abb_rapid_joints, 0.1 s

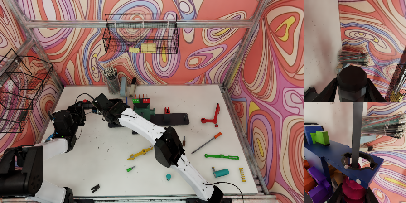R joints 54 144 141 -49 39 -53, 447 118 162, 80 1 -61, 61 2 80, 31. L joints 2 87 34 40 1 -89, 438 316 162, 97 2 -23, 23 -1 97, 46. Camera -129 -56 880, 64 0 -77, -1 -100 0
T_ROB_R: MoveAbsJ [53.7,143.6,141.1,-49.2,39.1,-52.8], vmax, fine, tool0;
T_ROB_R: g_MoveTo 30.7;
T_ROB_L: MoveAbsJ [1.6,87.2,34.1,40.3,0.8,-88.8], vmax, fine, tool0;
T_ROB_L: g_MoveTo 45.5;

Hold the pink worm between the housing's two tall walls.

T_ROB_R: MoveAbsJ [53.6,143.6,141.1,-48.8,39.3,-52.8], vmax, fine, tool0;
T_ROB_R: g_MoveTo 18.3;
T_ROB_L: MoveAbsJ [4.0,87.2,34.1,40.4,0.7,-88.3], vmax, fine, tool0;
T_ROB_L: g_MoveTo 31.0;
